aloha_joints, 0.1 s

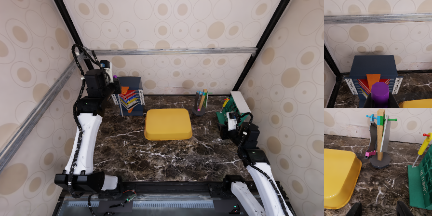R joints -3 41 38 -21 -11 -6, 287 -286 236, 90 15 -41, 17 -99 0, 40. L joints -2 80 101 -38 -1 0, 416 289 450, 95 -4 -31, -4 -100 0, 17. Camera -123 54 879, 64 0 -77, -1 -100 -1
[-0.039, 1.397, 1.760, -0.664, -0.011, 0.004, 0.17, -0.045, 0.715, 0.656, -0.375, -0.185, -0.099, 0.41]

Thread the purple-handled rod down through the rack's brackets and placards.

[-0.037, 1.505, 1.948, -0.512, -0.016, 0.000, 0.14, -0.045, 0.715, 0.656, -0.375, -0.185, -0.099, 0.42]
